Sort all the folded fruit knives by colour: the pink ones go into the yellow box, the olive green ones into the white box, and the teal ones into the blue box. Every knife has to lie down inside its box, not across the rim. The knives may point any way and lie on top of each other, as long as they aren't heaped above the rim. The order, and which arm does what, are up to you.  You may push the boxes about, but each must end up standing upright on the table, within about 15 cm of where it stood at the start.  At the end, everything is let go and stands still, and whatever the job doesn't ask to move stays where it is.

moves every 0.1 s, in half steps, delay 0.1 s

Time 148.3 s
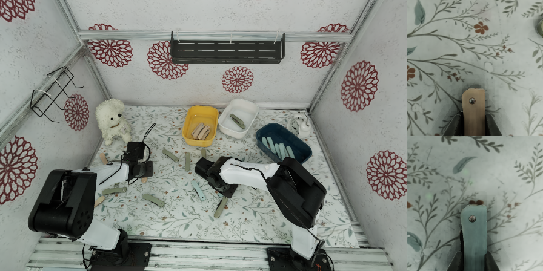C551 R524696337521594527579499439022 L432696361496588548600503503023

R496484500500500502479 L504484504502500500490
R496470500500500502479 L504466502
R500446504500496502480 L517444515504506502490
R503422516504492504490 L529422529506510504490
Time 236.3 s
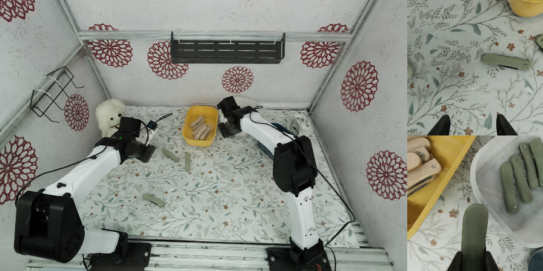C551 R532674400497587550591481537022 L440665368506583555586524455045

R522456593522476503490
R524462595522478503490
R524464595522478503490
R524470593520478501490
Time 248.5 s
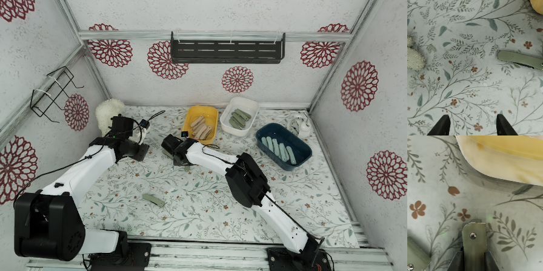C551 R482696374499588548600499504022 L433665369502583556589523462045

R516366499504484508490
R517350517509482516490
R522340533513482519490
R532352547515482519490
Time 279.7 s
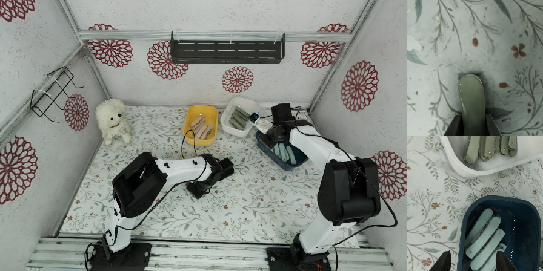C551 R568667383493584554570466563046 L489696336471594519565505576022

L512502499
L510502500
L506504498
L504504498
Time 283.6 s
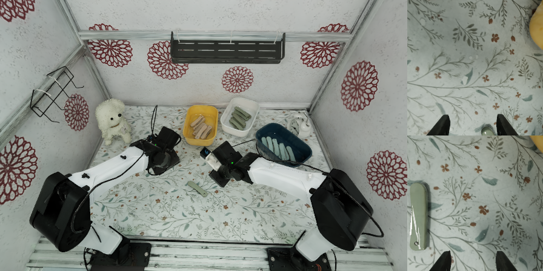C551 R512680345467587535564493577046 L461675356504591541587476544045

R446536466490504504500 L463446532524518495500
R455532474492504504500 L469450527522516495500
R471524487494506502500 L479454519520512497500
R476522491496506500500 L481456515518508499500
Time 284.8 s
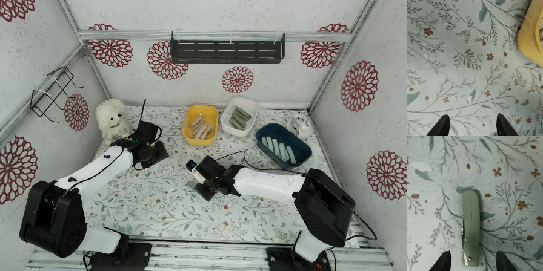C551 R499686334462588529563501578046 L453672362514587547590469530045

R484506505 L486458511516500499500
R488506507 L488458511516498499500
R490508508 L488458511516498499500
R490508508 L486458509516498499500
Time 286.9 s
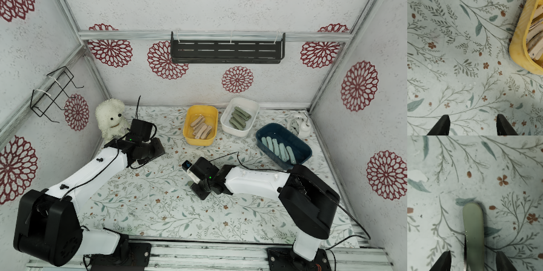C551 R494691337464588529564501577046 L451666364514584553590467528045

R486512511502492502500
R488510509500494502500
R490508508500494504500
R488512507
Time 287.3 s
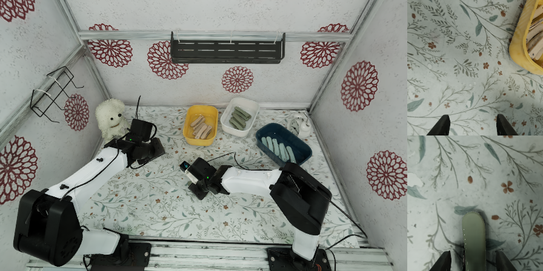C551 R493693338463588529562500578046 L451666364514584553590467528045

R488516507
R490516506
R490514506
R490508504
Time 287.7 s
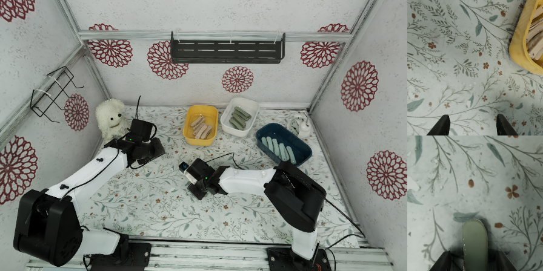C551 R491696339463588529562500579046 L451666364514584553590467528045

R496508502
R500508498
R502508498
R502508496
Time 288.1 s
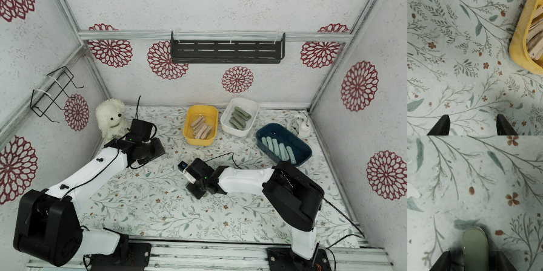C551 R490696340461587530562500579046 L451666364514584553590467528045

R502508496
R504508496
R504508496
R504508498
R506508498
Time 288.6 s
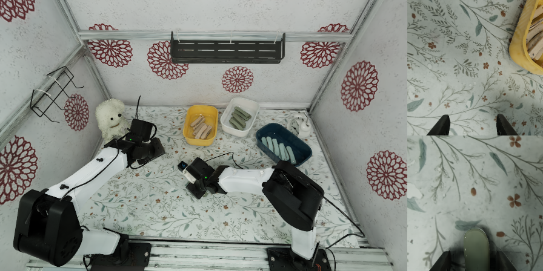C551 R490696340460587529561501580046 L451666364514584553590467528045

R506508496
R506508498
R506506498
R506506498
R504506496500502496460
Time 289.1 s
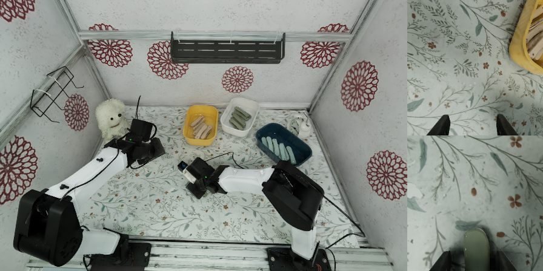C551 R490696340460587529560501580046 L451666364514584553590467528045

R506506498500502496460
R506506498500502496475
R508504500500502496480
R512490497500502496480
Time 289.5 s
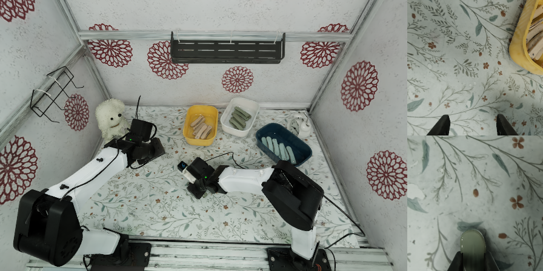C551 R489696340459587528560502580021 L451666364514584553590467528045

R514474497500502496480
R524450505
R531424513502506498490
R539410532504506502490
R536396550508506508490
R527392567513504513490
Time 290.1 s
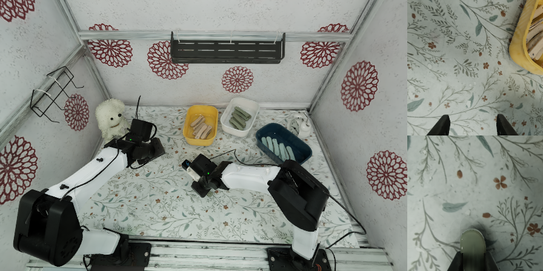C551 R495695340466590525562501578021 L451666364514584553590467528045

R523396569515504515490
R523404569515502515490
R521410569513500515490
R519410573515498517490
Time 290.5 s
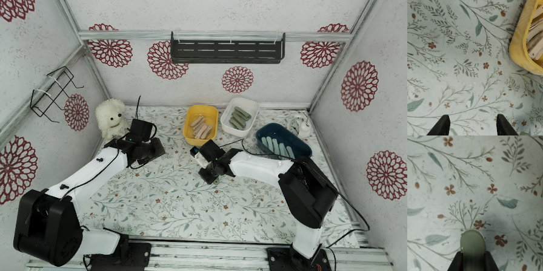C551 R503687350468590529567499574021 L451666364514584553590467528045

R519412575515498517490
R519422573515498517490
R519428573513498515490
R519438575513496515490
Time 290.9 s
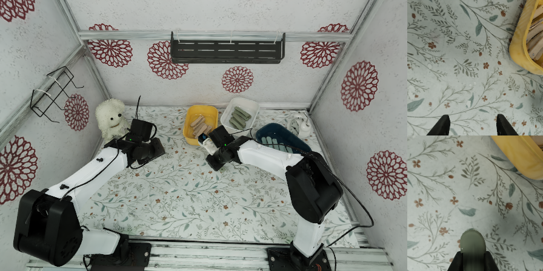C551 R511680363466588534570499571021 L451666364514584553590467528045

R519444577511496514490
R521450575511498514490
R521448575511498512490
R521448575513498513490
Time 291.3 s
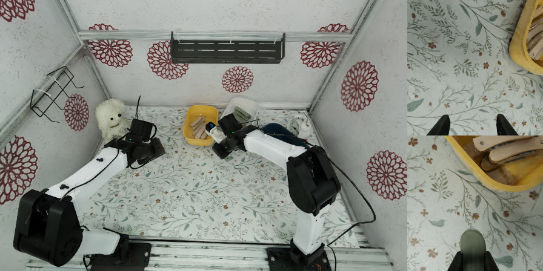C551 R517677375466587536572500569021 L451666364514584553590467528045

R521446577513498513490
R523450577513498513490
R524450579513498511490
R524452579513498511490
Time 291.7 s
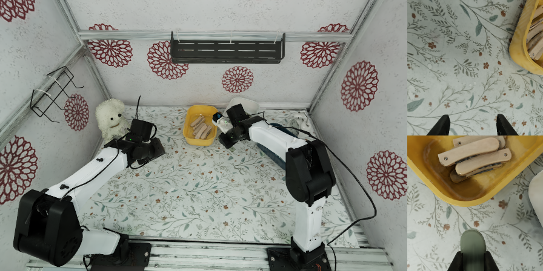C551 R524675387465585539574500567021 L451666364514584553590467528045

R523452577513496511490
R523454577513498513490
R525456577513498513490
R525458577513498511490
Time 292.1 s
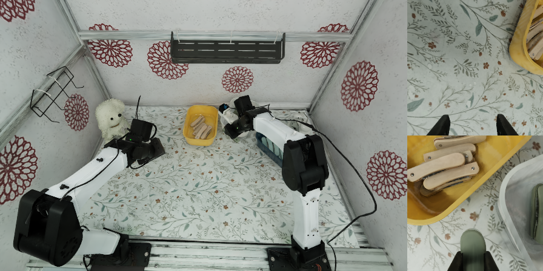C551 R530675399465584542576500565021 L451666364514584553590467528045

R525460577513498511490
R525464575513498511490
R525468575513498511490
R525478573513498511490
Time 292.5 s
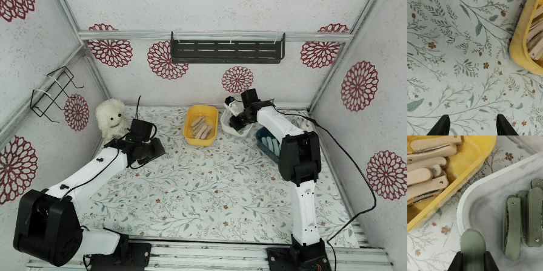C551 R537675411464582544578500562021 L451666364514584553590467528045

R525484571513498511490
R512480548510496510490
R506486540510496510490
R502492534510496510490
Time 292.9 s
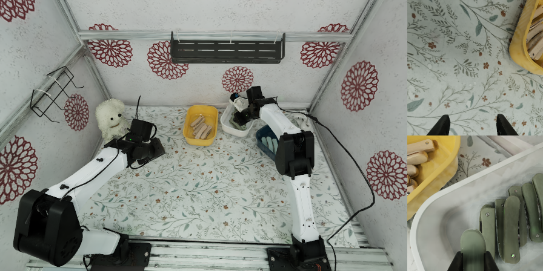C551 R543679421464581546580501560021 L451666364514584553590467528045

R502494536512496509490
R499484532512496509490
R497474530516498509490
R491466530520498509490
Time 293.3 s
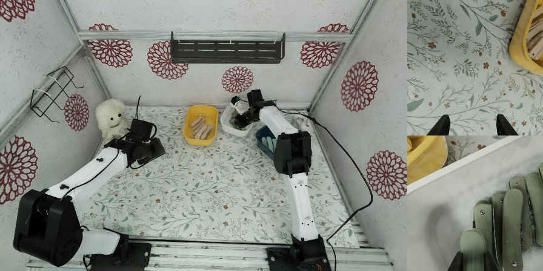C551 R545686422464582544580503560021 L451666364514584553590467528045

R489466529520496509490
R489472525516496509490
R489468525516496509490
R489474525516498509490
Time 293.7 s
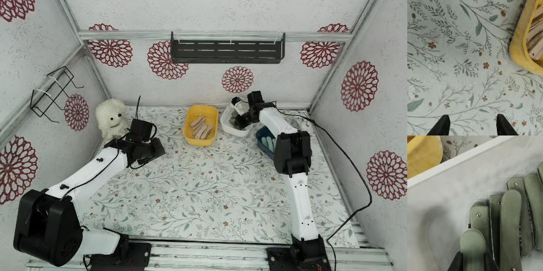C551 R545687424463581546580502560021 L451666364514584553590467528045

R491480522514498509490
R493484520514498509490
R493476520514498509490
R493470520514498509490
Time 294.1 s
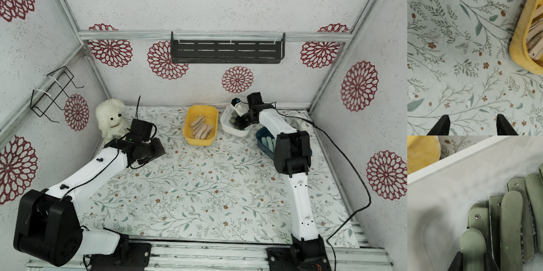C551 R545689424463580547580502560021 L451666364514584553590467528045

R491468518512498507490
R491468516510498508490
R493468514510498508490
R493470514510498508490
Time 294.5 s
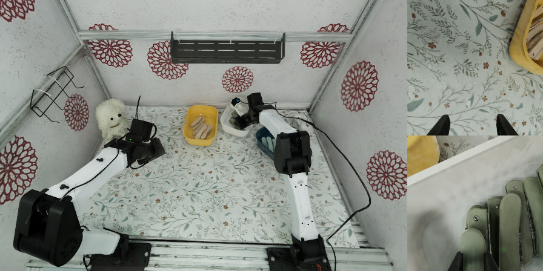C551 R545689425462579548580502560021 L451666364514584553590467528045

R493472512508498506490
R496476508506498504490
R498480506
R500482506
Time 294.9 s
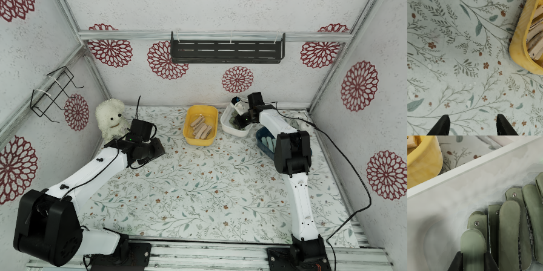C551 R544688426460577549579502561021 L451666364514584553590467528045

R500482506
R500488502
R500492500
R500494500
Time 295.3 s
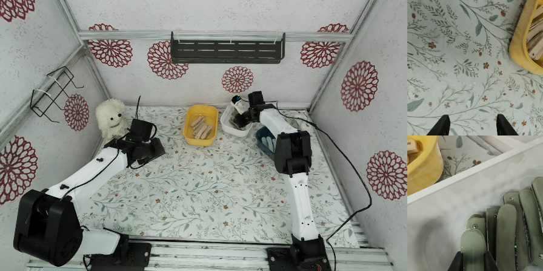C551 R544687427459576550579502561021 L451666364514584553590467528045

R500494500
R500494500
R500496498
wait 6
R500498498500500500526
R500496498500500500526
R504482494500502500521
